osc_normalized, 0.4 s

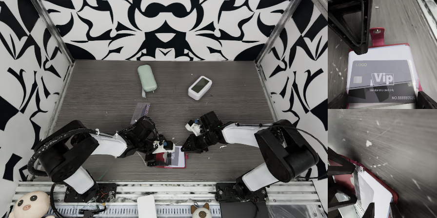R 179 -86 21, -12 70 -71, 8 -70 -71, 18. L 155 -2 22, -9 -76 -64, -99 12 -1, 85. Camera -93 18 839, 51 -1 -86, 0 -100 1

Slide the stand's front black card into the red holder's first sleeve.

[0.000, 0.000, 0.000, 0.000, -0.008, 0.008, 0.61, -0.002, -0.003, 0.002, 0.000, 0.000, 0.000, -0.76]
